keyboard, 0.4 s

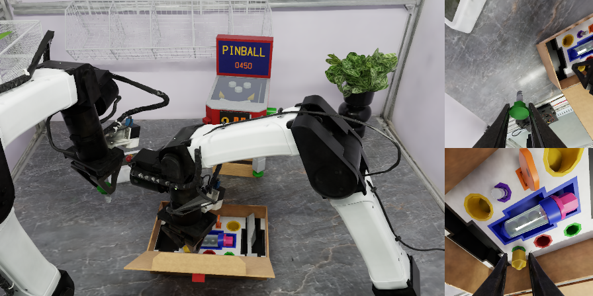R -72 622 520, -1 100 0, 83 1 -56, 33. L -242 511 584, 4 100 7, 84 0 -55, 27. Camera 678, 0 58 81, 100 0 0

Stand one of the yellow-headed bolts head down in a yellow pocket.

R> f1 x22 L> x11
